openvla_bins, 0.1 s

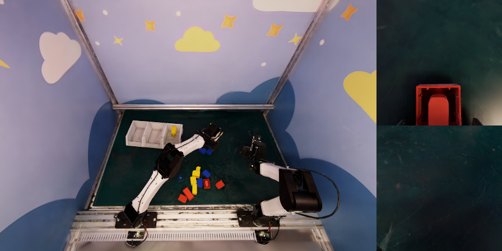R 392 151 964, 20 -21 96, 97 21 -15, 97. L 171 127 1037, 38 25 89, 69 57 -45, 53. Camera 908, 0 -63 -78

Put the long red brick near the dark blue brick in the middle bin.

128 128 128 128 128 128 254 128 128 128 128 128 128 142
